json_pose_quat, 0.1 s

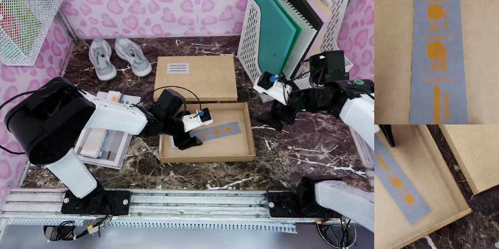R 249 -190 162, 37 59 -72, 91 -40 14, 89. L 228 4 23, 16 -64 -75, -98 -22 -2, 67. Camera -119 1 713, 49 5 -87, 2 -100 -4
{"right": {"position": [0.249, -0.190, 0.162], "rotation": [0.149, -0.762, -0.526, -0.346], "gripper": 0.089}, "left": {"position": [0.228, 0.004, 0.023], "rotation": [0.212, 0.729, -0.588, 0.280], "gripper": 0.067}}

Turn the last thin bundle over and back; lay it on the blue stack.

{"left": {"position": [0.227, 0.006, 0.012], "rotation": [0.211, 0.737, -0.584, 0.266], "gripper": 0.068}}
